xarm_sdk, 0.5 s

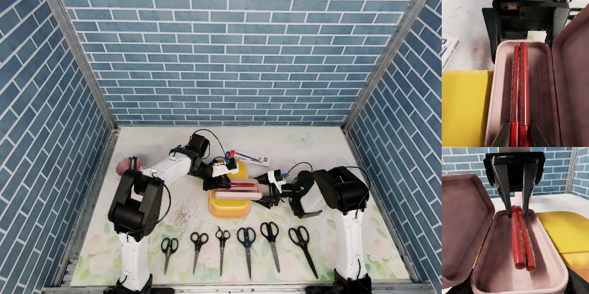R 354 -70 66, 6 100 -2, 100 -6 -2, 74. L 361 34 97, -3 -75 -66, -100 3 1, 17. Camera -118 78 887, 64 -2 -77, -1 -100 2
right.set_servo_cartesian([353.6, -69.7, 66.3, -135.4, -88.4, 42.2])
right.set_gripper_position(709)
left.set_servo_cartesian([361.4, 33.9, 97.2, 179.0, -48.4, -90.7])
left.set_gripper_position(167)

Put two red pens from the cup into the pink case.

right.set_servo_cartesian([353.7, -69.7, 66.5, -136.8, -88.4, 43.6])
right.set_gripper_position(674)
left.set_servo_cartesian([357.3, 27.2, 100.1, 178.9, -49.9, -91.7])
left.set_gripper_position(121)
